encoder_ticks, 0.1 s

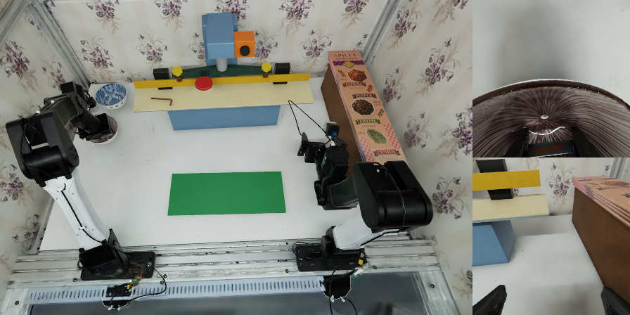R joints 0 89 11 65 6 3, 357 -314 117, 97 -9 -21, -10 -99 -4, 90. L joints 17 127 95 -43 6 0, 460 431 32, 28 -3 -96, 27 -96 11, 39. Camera -145 -25 840, 52 -2 -86, -4 -100 0
2044,3062,2172,2787,2112,2086,90,2246,3495,3125,1557,2119,2052,39

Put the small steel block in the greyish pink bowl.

2044,3062,2172,2787,2112,2086,90,2249,3487,3133,1578,2098,2058,28
